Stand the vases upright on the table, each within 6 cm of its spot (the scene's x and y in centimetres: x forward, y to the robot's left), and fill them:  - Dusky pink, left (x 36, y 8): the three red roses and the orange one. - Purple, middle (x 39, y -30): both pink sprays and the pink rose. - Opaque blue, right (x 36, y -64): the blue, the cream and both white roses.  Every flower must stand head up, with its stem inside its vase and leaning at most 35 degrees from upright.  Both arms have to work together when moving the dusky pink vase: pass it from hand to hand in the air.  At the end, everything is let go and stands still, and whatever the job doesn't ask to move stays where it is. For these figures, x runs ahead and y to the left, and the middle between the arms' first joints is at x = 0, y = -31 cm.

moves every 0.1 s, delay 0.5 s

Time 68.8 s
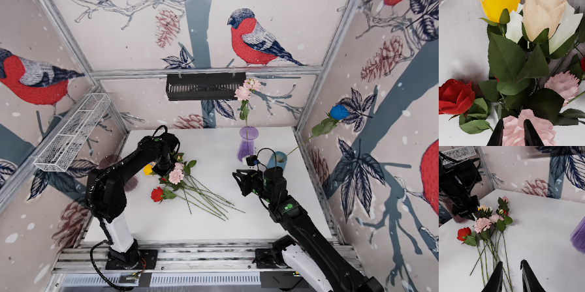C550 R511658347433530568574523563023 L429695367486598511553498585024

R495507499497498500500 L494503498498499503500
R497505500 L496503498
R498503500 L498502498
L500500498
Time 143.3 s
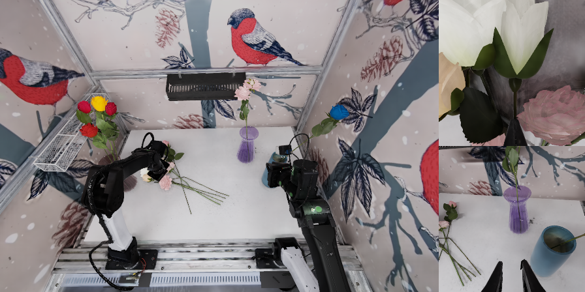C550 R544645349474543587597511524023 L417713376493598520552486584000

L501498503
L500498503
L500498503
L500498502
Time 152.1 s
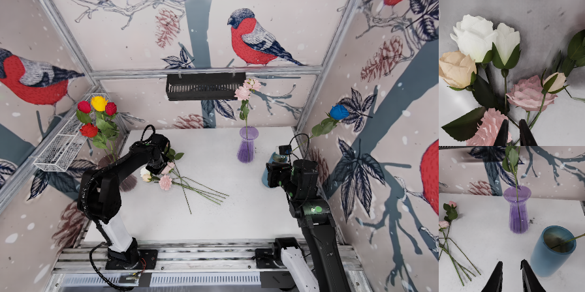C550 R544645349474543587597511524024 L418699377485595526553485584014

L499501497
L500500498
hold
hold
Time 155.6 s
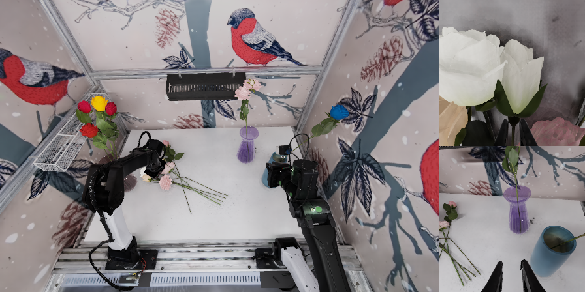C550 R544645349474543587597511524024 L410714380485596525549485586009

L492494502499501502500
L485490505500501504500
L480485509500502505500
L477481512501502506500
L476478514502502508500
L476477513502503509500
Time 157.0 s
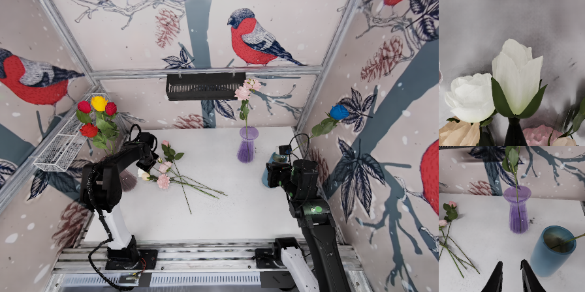C550 R544645349474543587597511524024 L399705387478594527551487585000

L474460519502504516500
L475458519502504516500
L476453519502505518500
L478451519503505518500
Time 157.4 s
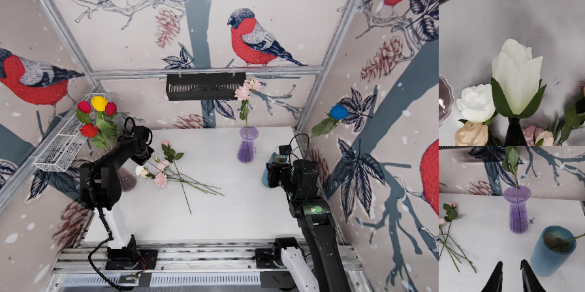C550 R544645349474543587597511524024 L392698393472591531555489583000

L481447519503505519500
L484445518504505520500
L489441517504505521500
L494439516505505522500
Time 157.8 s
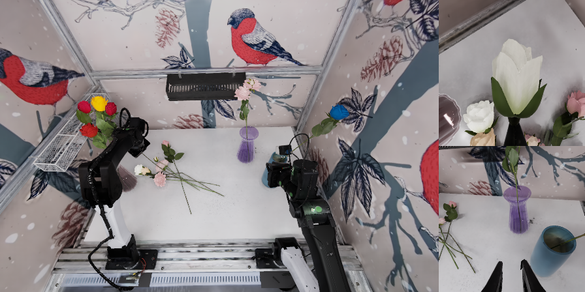C550 R544645349474543587597511524024 L386687400463586535559492580000

L499435514506505522500
L506433512507506522500
L512430508508506522500
L514428506509505522500
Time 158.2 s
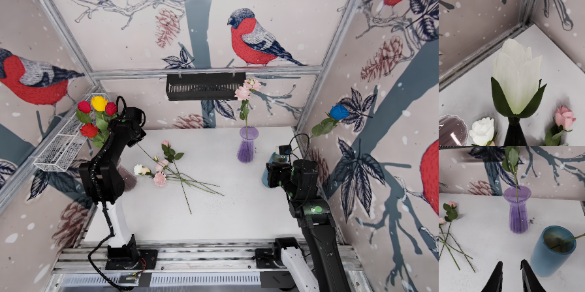C550 R544645349474543587597511524024 L381673408453578542564497577000

L518427501510504522500
L520427498511504521500
L523429493511503520500
L524423490514503519500
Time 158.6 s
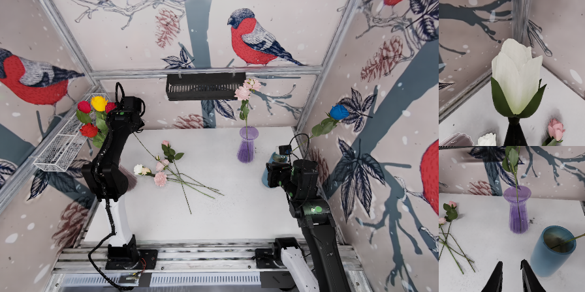C550 R544645349474543587597511524024 L381655413444565551569503572000

L525417485517502517500
L526413480519502516500
L525409473520502513500
L523404467522501511500
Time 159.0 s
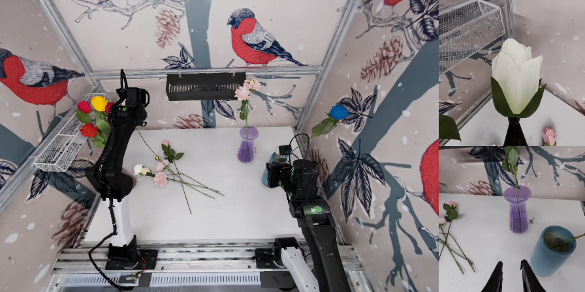C550 R544645349474543587597511524024 L388638415438550560574511567000

L517412466521501507500
L513424469519500504500
L504442475516499501500
L498456480513498500500
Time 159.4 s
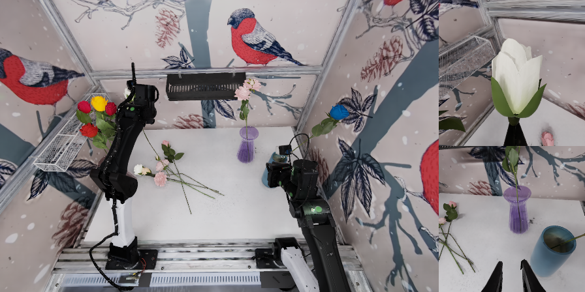C550 R544645349474543587597511524024 L399626416436537567576520562000

L496465483510498500500
L495469484509498499500
L496470484509498499500
L496470485509498499500
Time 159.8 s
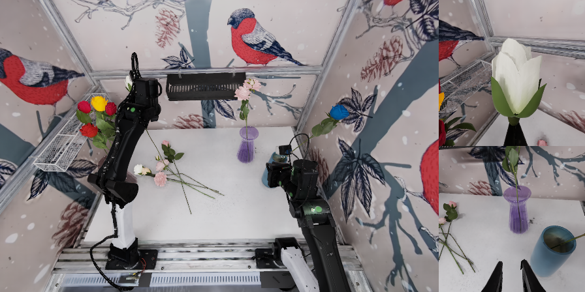C550 R544645349474543587597511524024 L407610411437523574578519560000

L496472485509499499500
L498478489507499499500
L499488494504500499500
L502500502
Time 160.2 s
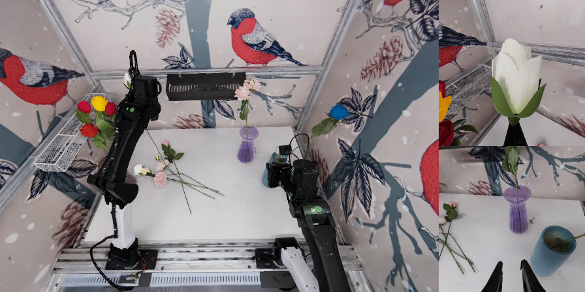C550 R544645349474543587597511524024 L407608410436521574577519561000

L503508506
L503509506497501500500
L503509506497501500500
L503509506497501501500
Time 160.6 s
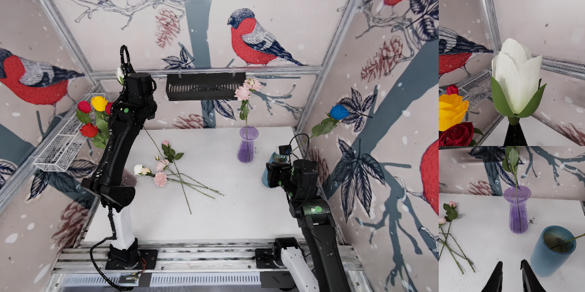C550 R544645349474543587597511524024 L406599406435515575576512563000

L503512507496501501500
L503512506496501501500
L503511505496501501500
L502507503
L501504502
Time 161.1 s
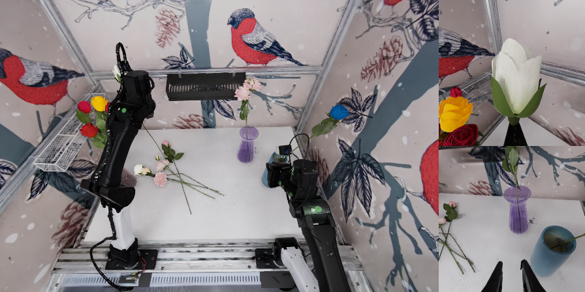C550 R544645349474543587597511524024 L406597405435514575576510564000

hold
hold
hold
hold
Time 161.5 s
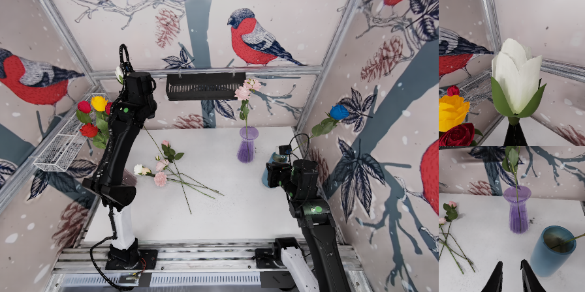C550 R544645349474543587597511524024 L406599406435515575576513564000

R489486506506491504500 L514496501501509498500
R477472512513483507500 L529493502501519496500
R468459518519475510500 L546485497502529494500
R461451521523469511500 L555471488506535492500
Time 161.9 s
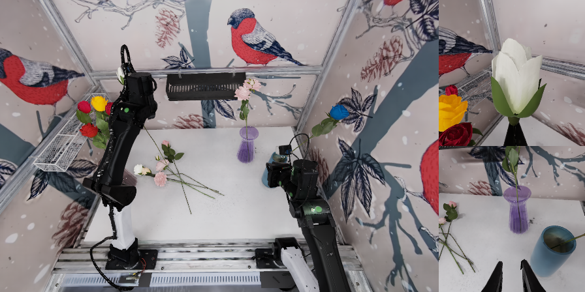C550 R544645349474543587597511524024 L407600407436516575577513563000

R460447521525465511509 L558458477509539491500
R460444519527463511509 L557451472511540490500
R460442517527461510510 L558450472513540490500
R460440514526461510506 L560454474513540490500
R467440510525463508505 L563460475512541491500
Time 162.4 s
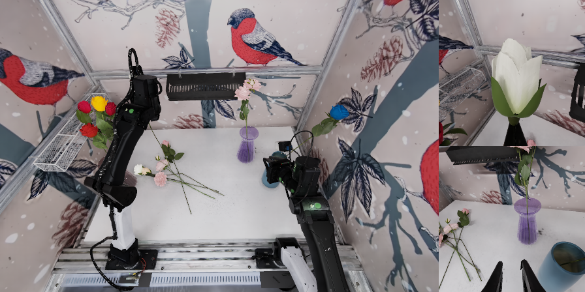C550 R540639353461532586592514536024 L416605410450522584587515547000

R475443506524466506500 L563460475512542491500
R475456508518474503500 L562459472513542491500
R472467513513482501500 L560456469514542490500
R470479512507489500500 L559453465516542489500
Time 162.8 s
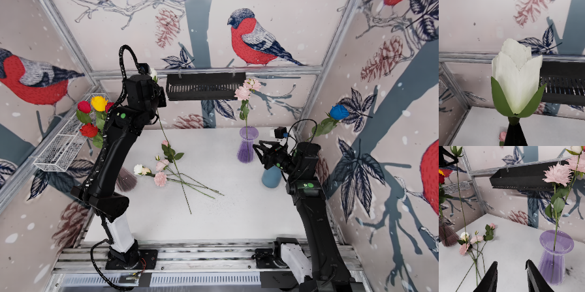C550 R530629364433511574574515565036 L434599405487523596599505513000

R468489510503493500500 L558451462517542488500
R480496506500496500500 L556452461518541488500
R490498505 L555452460518541487500
R498499505 L554455461518541487500
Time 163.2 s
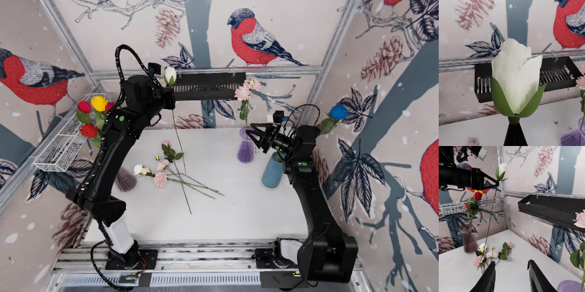C550 R522616370415493552552505585039 L452597401526521594597497474000

R499499504 L554462464517541487500
R499499504 L554469467516541488500
R499499504 L551471465516540488500
R499499504 L545470463516538488500
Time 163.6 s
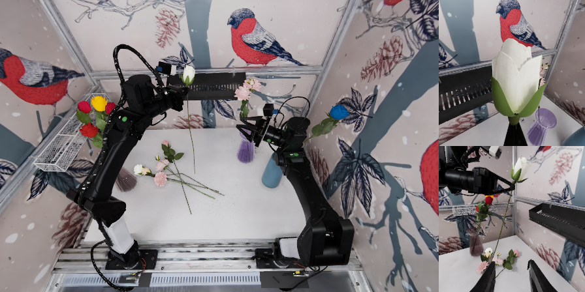C550 R514612372410491543543501590039 L469592395561511579579492440000

R498500504 L539470461516535488500
R498502503 L528472467515527489500
R499504502 L520478474512520491500
R500504501 L509479481510512493500
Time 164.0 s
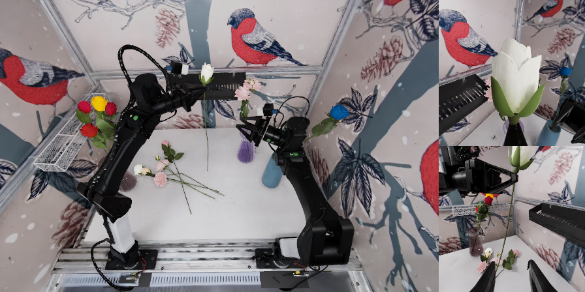C550 R514612372410491543543500590039 L486589389586498551550491414000

R500502501 L501479485508506494500
L496479487507503495500
L495479489507502496500
L495482490506501496500
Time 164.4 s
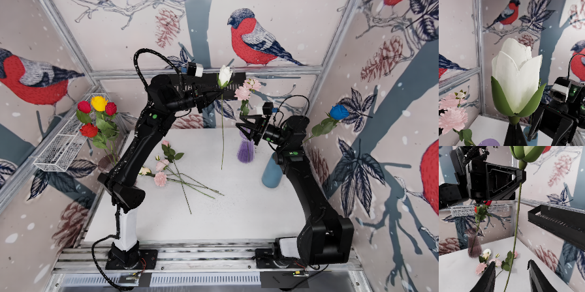C550 R513611373411490544544500590039 L501588384597488521520494402000

L495482491506501497500
L496486493504500497500
L496488494503500498500
L498493496
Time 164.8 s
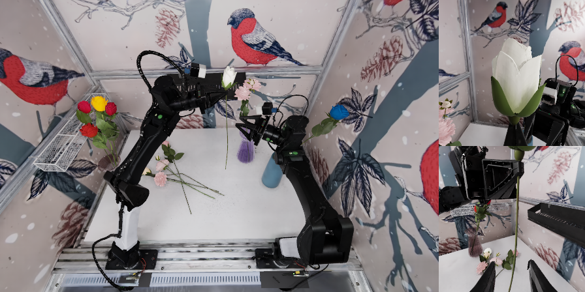C550 R513612373411491544544501590039 L503587382598485513513496401000

L498495497
L498495497
L498495497
L498495497
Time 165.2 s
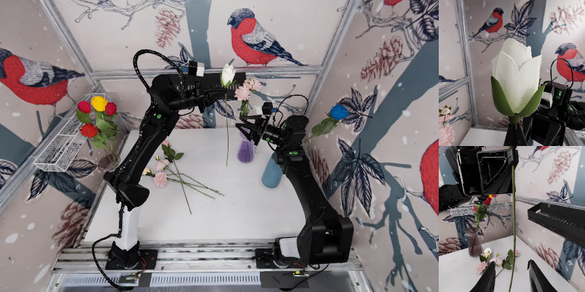C550 R513612373411491544544501590039 L503584380598482511512500401000

L498495497
L498496498
L499497498
L499498499
L499498499
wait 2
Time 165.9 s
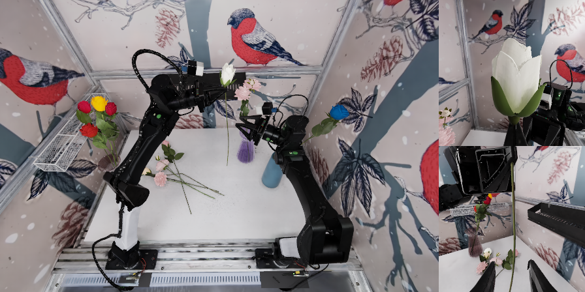C550 R513612373411491544544501590039 L502583380598481511512501401000

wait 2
R494500506501501501500
R487500513502502501500
R481499517502502501500
R480499518502502501500
R482497515502502501500
R484496513502502501500
